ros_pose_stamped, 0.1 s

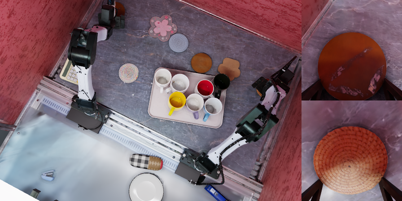R 470 -447 14, 20 -8 -98, -39 -92 0, 95. L 499 440 14, 66 24 -71, 34 -94 1, 95. Camera -53 -59 1299, 17 9 -98, 44 -90 0
right_pose: {position: {x: 0.4700, y: -0.4473, z: 0.0140}, orientation: {x: 0.974, y: -0.198, z: 0.108, w: 0.021}}
right_gripper: {position: 0.0954}
left_pose: {position: {x: 0.4991, y: 0.4395, z: 0.0139}, orientation: {x: -0.910, y: -0.161, z: -0.376, w: 0.063}}
left_gripper: {position: 0.0945}

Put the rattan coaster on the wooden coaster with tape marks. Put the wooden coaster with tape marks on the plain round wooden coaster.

left_pose: {position: {x: 0.4990, y: 0.4396, z: 0.0139}, orientation: {x: -0.910, y: -0.161, z: -0.376, w: 0.063}}
left_gripper: {position: 0.0822}
